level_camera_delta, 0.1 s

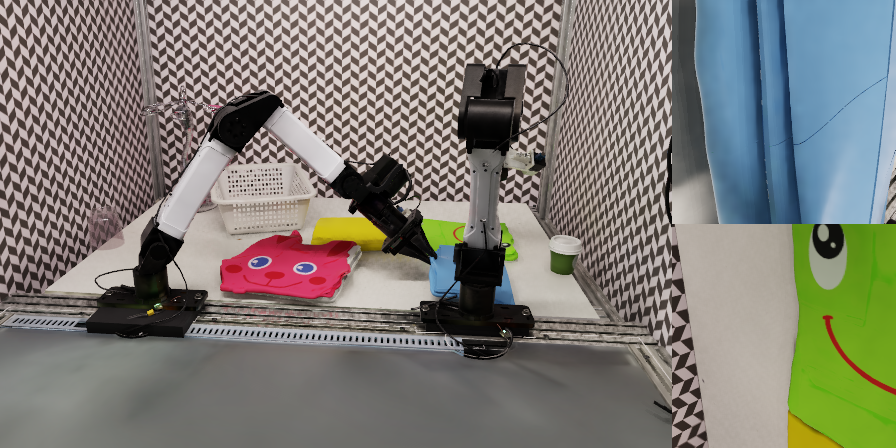R 344 360 1285, 8 72 69, -8 69 -71, 27. L 196 481 1111, 75 65 -15, 63 -76 -13, 9. Camera 541, 0 34 94, 100 0 0

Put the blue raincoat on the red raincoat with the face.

R500500500500500500501 L496531499498499504491
